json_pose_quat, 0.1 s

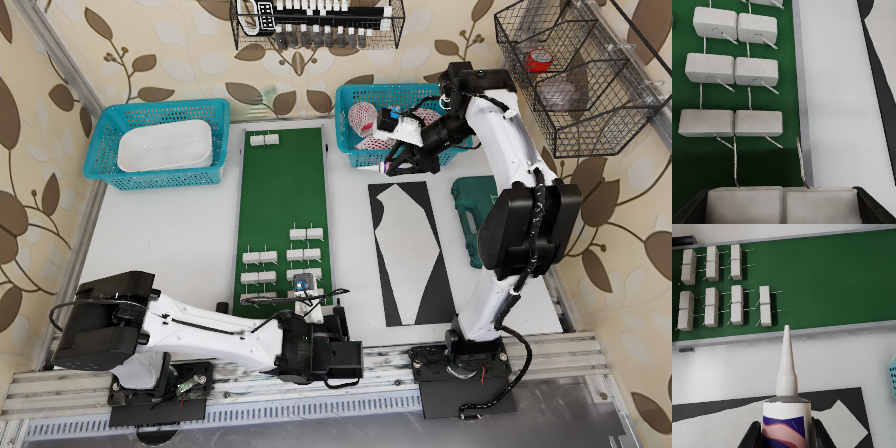R 339 -185 244, 6 67 -74, 99 -10 -1, 25. L 99 -21 84, 70 -15 -70, -2 -98 19, 76. Camera -161 -40 851, 52 -3 -85, -7 -100 0
{"right": {"position": [0.339, -0.185, 0.244], "rotation": [0.246, -0.694, -0.622, -0.265], "gripper": 0.025}, "left": {"position": [0.099, -0.021, 0.084], "rotation": [0.093, 0.922, 0.027, 0.375], "gripper": 0.076}}

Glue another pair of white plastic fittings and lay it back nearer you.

{"right": {"position": [0.340, -0.184, 0.244], "rotation": [0.249, -0.693, -0.622, -0.266], "gripper": 0.000}, "left": {"position": [0.103, 0.006, 0.052], "rotation": [0.010, 0.921, 0.006, 0.389], "gripper": 0.060}}
